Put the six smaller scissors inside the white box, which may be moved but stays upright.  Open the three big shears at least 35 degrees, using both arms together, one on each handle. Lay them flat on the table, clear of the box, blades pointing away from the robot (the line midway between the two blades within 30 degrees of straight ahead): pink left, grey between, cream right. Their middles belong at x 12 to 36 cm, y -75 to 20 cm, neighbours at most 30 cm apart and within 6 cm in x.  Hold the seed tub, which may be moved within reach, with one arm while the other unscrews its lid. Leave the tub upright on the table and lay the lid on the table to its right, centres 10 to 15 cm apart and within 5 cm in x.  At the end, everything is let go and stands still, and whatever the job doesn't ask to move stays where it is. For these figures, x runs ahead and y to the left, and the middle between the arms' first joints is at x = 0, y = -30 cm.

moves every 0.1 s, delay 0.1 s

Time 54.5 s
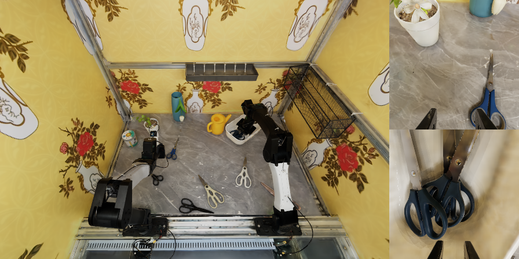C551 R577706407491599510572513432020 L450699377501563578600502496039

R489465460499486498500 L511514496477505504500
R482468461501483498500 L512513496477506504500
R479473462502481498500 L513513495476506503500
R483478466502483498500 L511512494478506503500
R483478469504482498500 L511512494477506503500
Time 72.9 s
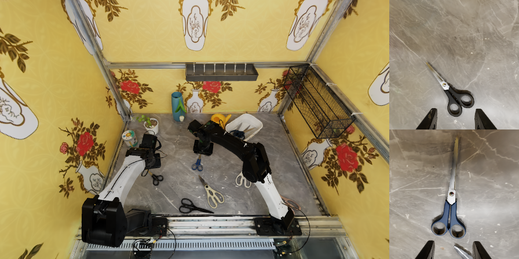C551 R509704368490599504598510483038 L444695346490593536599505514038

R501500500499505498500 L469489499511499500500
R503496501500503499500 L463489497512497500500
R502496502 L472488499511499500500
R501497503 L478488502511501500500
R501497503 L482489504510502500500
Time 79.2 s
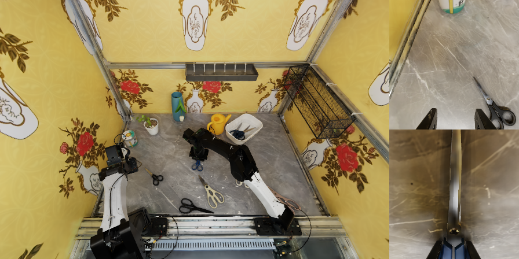C551 R507723368499600497597500477022 L419689342483583554596502526038

R501500498499500500480
R501500498
R501500498
R501491498
R501482498501500502490
R500465499503500504490
R498450502506500507490
R497434503508500509490
R495420505511500511490
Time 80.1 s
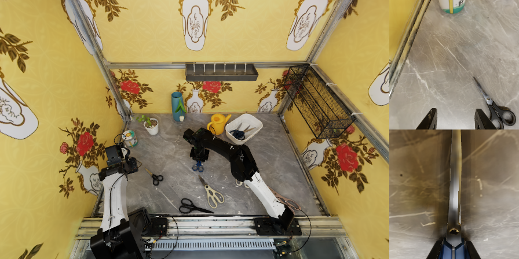C551 R509721366501600495597498477022 L419689342483583554596502526038

R494430507510500510490
R494447507509500509490
R495464507507500507490
R497473505506500505490
R497474505505500505490
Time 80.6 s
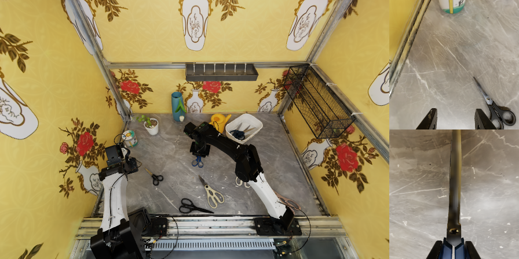C551 R508708366496600500597504477022 L419689342483583554596502526038

R497474505506500505490
R497475505505500505490
R497479505505500504490
R498489504503500503490
R499499503
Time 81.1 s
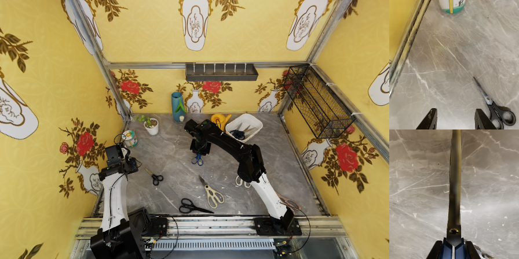C551 R507701367492600503597509477022 L419689342483583554596502526038

R500504502
R500505502
R500505502
R500505502
R501504501
R501504500
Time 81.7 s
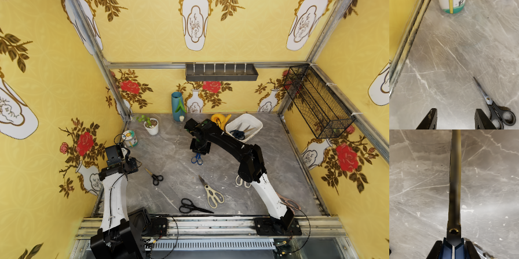C551 R507700367491599504597510477022 L419689342483583554596502526038

R501504500
R500504499
R500503500
R500503500
R511502508501494497490
R521501516502488495490
R531501523504481493490
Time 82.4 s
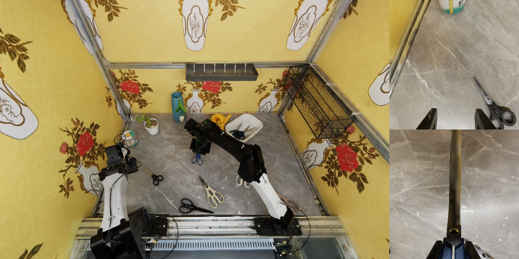C551 R507700368491599504597510480022 L419689342483583554596502526038

R540500529505478491490
R532499521504482492490
R529494521505480492490
R529492521506477492490
R533491523506474491490
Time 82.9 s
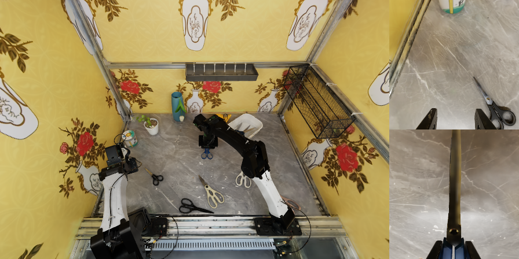C551 R519702377498600507600502500022 L419689342483583554596502526038

R536491526507472491490
R538488529508472491490
R537484530509471492490
R533480529510471493490
R530478529510470493490
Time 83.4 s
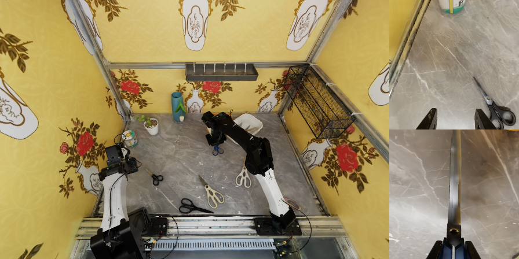C551 R533704385506599510595491530022 L419689342483583554596502526038

R530479529510470493490
R530481530510470493490
R531482529510471492490
R530481530510471492490
R529480531510471492490
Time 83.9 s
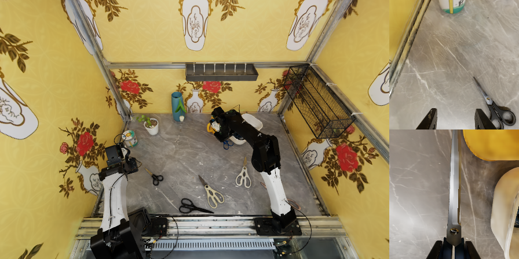C551 R545703393510598518579481559022 L419689342483583554596502526038

R529479531510470493490
R530480530510470493490
R530480530511470493490
R529479531511470493490
R527478532511470493490
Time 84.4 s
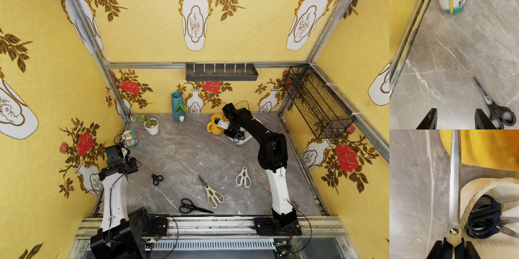C551 R558703402511596527554471579022 L419689342483583554596502526038

R526478533511470493490
R527479532511470493490
R527480532510470493490
R528480532510470494490
R528480533510470494490
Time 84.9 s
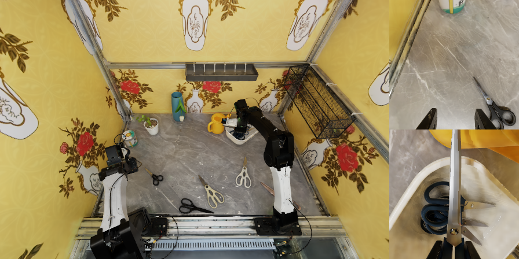C551 R572702412510592537522462590022 L419689342483583554596502526038

R527481536510469494490
R526486538510470494490
R526497539509470494490
R517507528506476495490
R507521520503482497490
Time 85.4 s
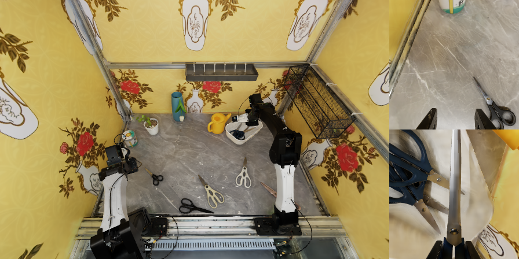C551 R587697423505588547491453588022 L419689342483583554596502526038

R498525515502487499490
R495526514502490501490
R494526511501493501490
R495527508501495502490
R494523506501496502490
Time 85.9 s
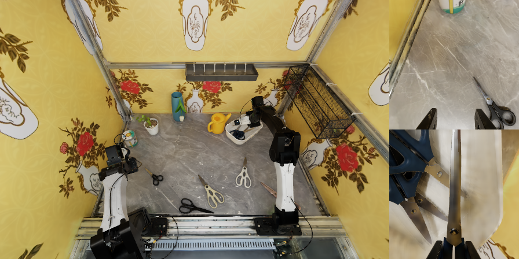C551 R590705426502588548479453586022 L419689342483583554596502526038

R495520506501497502490
R494516507501498502490
R495513507501498502490
R495514505
R496515504
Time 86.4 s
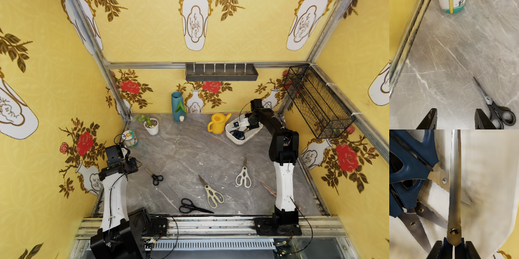C551 R590709427502587549478453586022 L419689342483583554596502526038

R495516504
R495516504
R495516504
R495514503
R495512502
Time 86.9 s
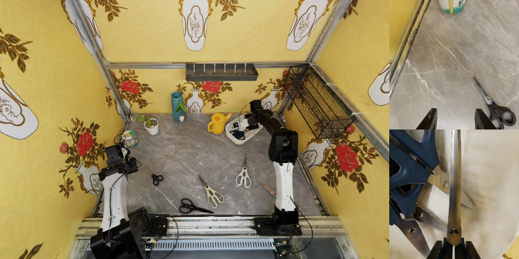C551 R590711428502587549478453585022 L419689342483583554596502526038

R495510502
R496509503
R496508503
R496508503
R496507502
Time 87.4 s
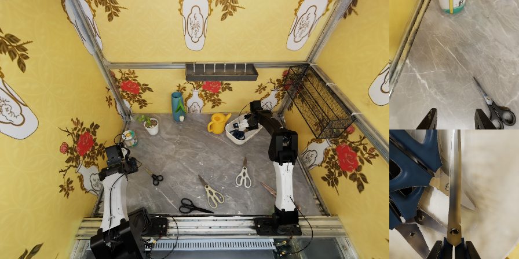C551 R590713428501587549478453585022 L419689342483583554596502526038

R497504502
R498501501
hold
hold
hold
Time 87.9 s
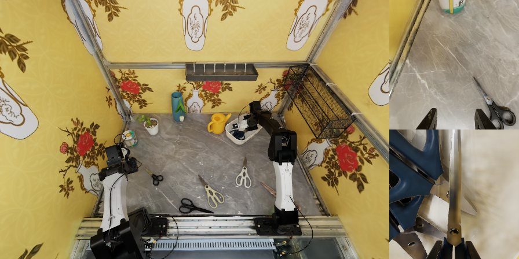C551 R589714428499587549478452585022 L419689342483583554596502526038

hold
R500500500500500500516
R500500500500500500516
R500500500500500500514
hold
hold
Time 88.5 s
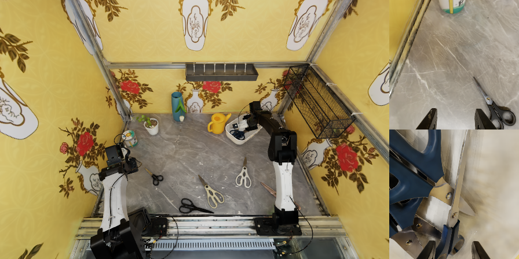C551 R589714428499587549478452585036 L419689342483583554596502526038

hold
R501490493
R501479487
R500460474
R498435466
R499433475504501500500
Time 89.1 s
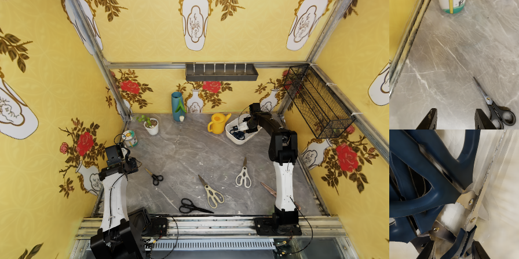C551 R589715423499589545478456587036 L419689342483583554596502526038

R491444475503502500500
R482469470500503500500
R475489458494504500500
R480492466495504500500
R482484470498506500500
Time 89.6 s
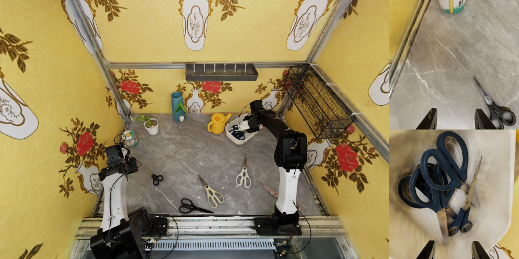C551 R583703413498590544477457587036 L419689342483583554596502526038

R483480470500508500500
R480481465499509500500
R483481474500507500500
R480483473500507500500
R482486469499508500500
